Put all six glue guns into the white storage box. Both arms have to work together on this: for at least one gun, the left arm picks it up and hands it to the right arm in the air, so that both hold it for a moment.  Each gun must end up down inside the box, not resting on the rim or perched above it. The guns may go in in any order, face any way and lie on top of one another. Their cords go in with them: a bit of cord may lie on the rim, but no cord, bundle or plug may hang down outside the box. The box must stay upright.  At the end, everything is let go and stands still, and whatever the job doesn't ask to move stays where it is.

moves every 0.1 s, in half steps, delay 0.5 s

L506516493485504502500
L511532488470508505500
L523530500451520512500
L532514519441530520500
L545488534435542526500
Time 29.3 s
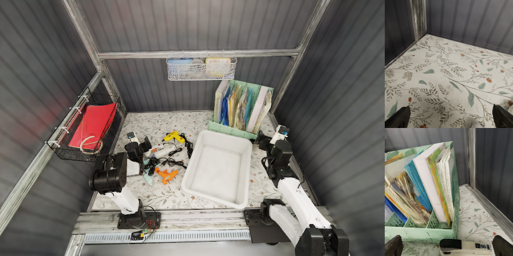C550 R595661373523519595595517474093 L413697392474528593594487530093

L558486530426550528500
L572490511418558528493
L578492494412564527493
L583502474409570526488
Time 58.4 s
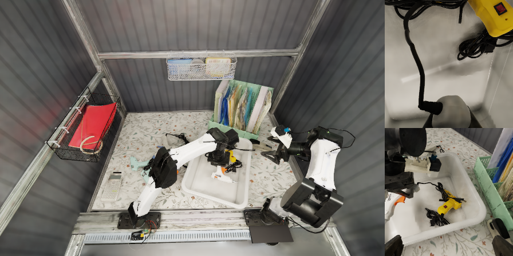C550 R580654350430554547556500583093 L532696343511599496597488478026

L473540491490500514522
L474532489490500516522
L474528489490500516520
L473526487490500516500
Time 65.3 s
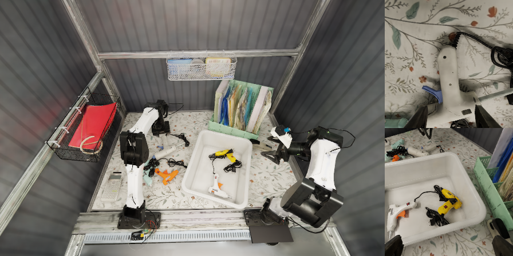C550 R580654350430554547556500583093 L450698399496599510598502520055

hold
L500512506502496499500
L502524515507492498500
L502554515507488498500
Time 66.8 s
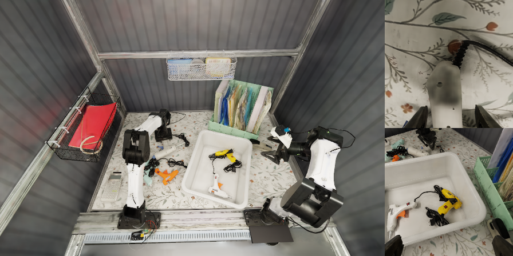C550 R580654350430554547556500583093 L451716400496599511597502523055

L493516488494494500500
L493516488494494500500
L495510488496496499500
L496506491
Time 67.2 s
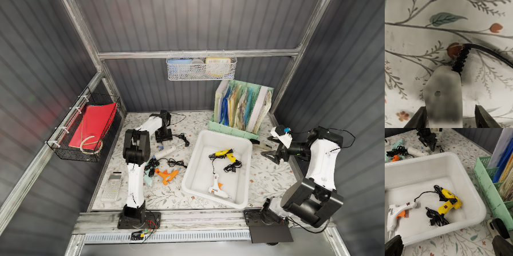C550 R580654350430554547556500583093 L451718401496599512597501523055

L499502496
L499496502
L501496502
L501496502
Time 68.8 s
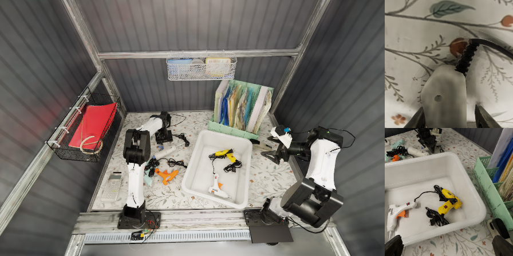C550 R580654350430554547556500583093 L451720399496599509597502525047

L500496500
L498484491496500501490
L496472482493500502490
L500432484
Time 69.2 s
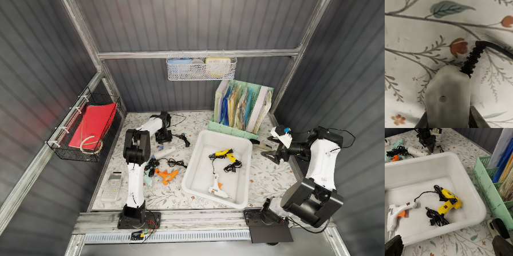C550 R580654350430554547556500583093 L451720400496599509597501525039

L505396489498502499490
L526354486511508497490
L547326479523512492490
L566310470530518487490
L580304469535522484490
L578310469539522483490
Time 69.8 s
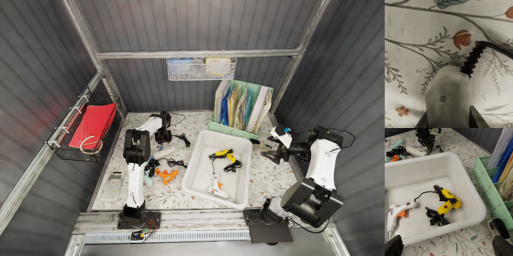C550 R580654350430554547556500583093 L450718398496600506597503525039

L569318464539520483490
L552320452542516482490
L544316443546516481490
L529328437547512479490
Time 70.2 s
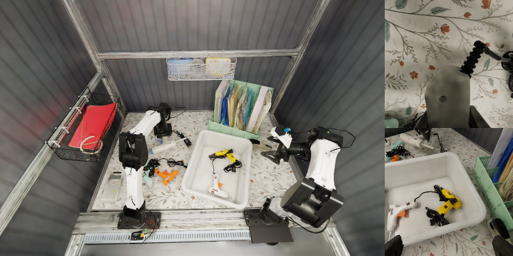C550 R580654350430554547556500583093 L456695395499599515598498520039

L519344437546512481490
L512388454535508484490
L511426472526506488490
L516462496517504492490
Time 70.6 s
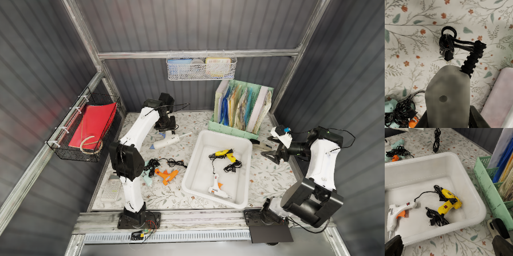C550 R580654350430554547556500583093 L465670388507595531599490509039

L517480507512504495490
L516482510512502495490
L515478512512502493490
L515478514512502493490
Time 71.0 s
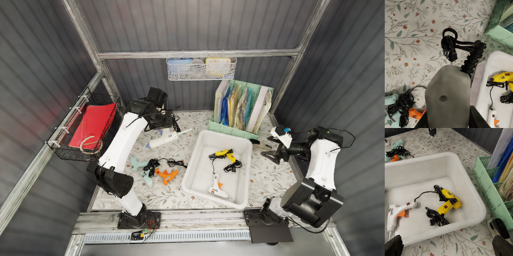C550 R580654350430554547556500583093 L466647378516586548598481502039

L515478514512502493490
L513478514512502493490
L512480511512502495490
L508482508509502496490
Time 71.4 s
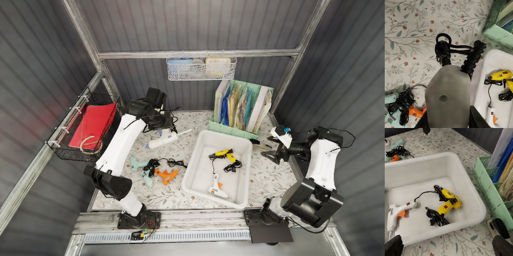C550 R580654350430554547556500583093 L467646376516586549598481501039

L505488503507500498490
L501492502
hold
hold
hold
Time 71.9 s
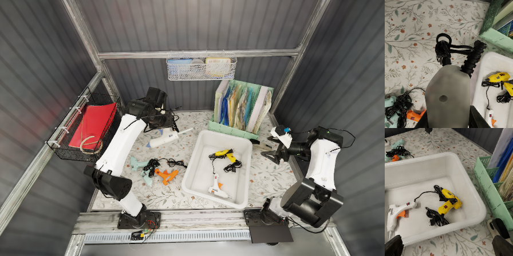C550 R580654350430554547556500583093 L468645377518584551598480499039

hold
L507498498503508505490
L516496496506518508490
L540488490512538516490
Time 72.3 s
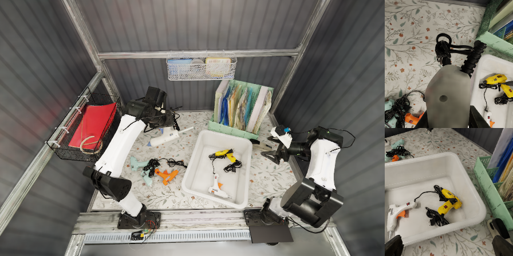C550 R580654350430554547556500583093 L469643378519582553598479498039

L558480484521554522490
L583470474530574528490
L599460470537584531490
L608454466543592532490
L612446467550592532490
L611452471549592534490
L612466476549592535490
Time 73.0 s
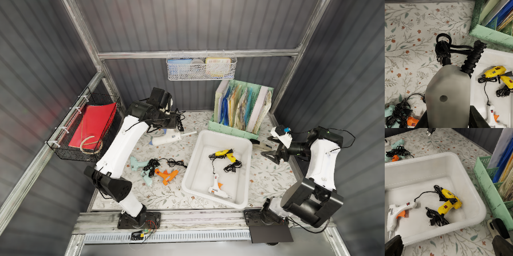C550 R580654350430554547556500583093 L476643375524582553597485480039

L592522487534584544490
L576580495519578555490
L544628505499562560490
L520652509486550562490
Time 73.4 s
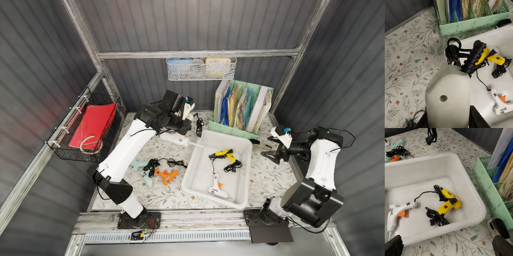C550 R580654350430554547556500583093 L494637367538576553578504438039

L509660506478546560490
L506664502473548557490
L523660481471558548490
L541652461469568537490
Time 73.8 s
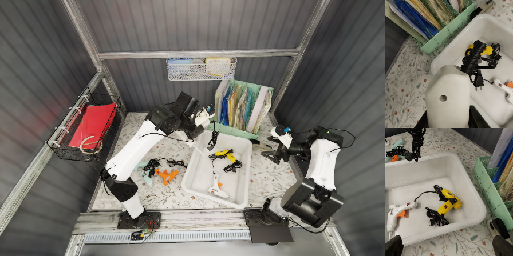C550 R580654350430554547556500583093 L508638363545576547545527415039

L564628436471574523490
L582610414472580513490
L592600408474578506490
L595596415475574502490
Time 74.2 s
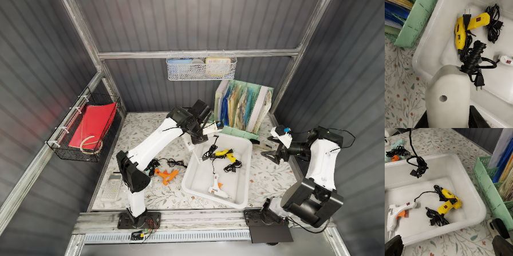C550 R580654350430554547556500583093 L512660365531589532518527405039

L578602440482558499490
L560604460486542496490
L529608477490524499490
L508614486491514504490
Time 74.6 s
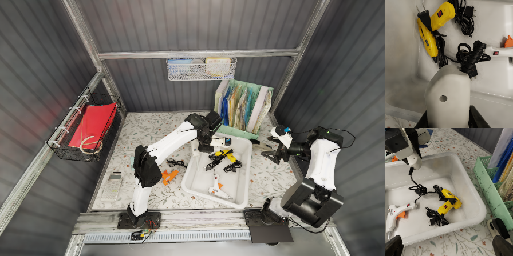C550 R580654350430554547556500583093 L522677358528595512483517403039

L493614488490508508490
L487606486491506512490
L479590484488506513490
L474576483487506517490
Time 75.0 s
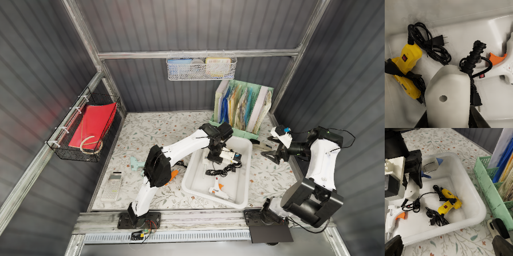C550 R580654350430554547556500583093 L536691349533594498458513410039

L474562483488506515522
L474556483488506515522
L474552481488504515520
L474550481487504517500
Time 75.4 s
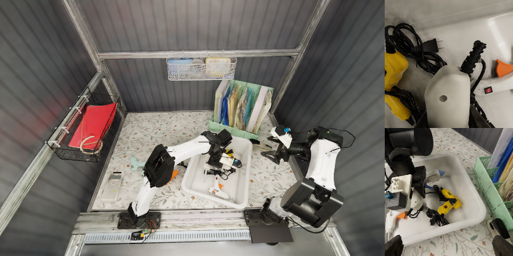C550 R580654350430554547556500583093 L536701348534594497457513411039

L473550478487504517500
L472548480487504517500
L463536476485504519500
L460516477485504519500
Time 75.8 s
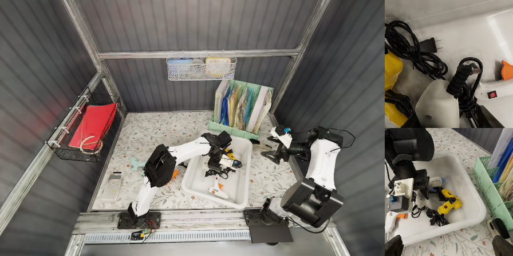C550 R580654350430554547556500583093 L537704349534594497456513411059

L458468479488502515500
L457430483488502513500
L463376490492500506500
L465336491495498503500
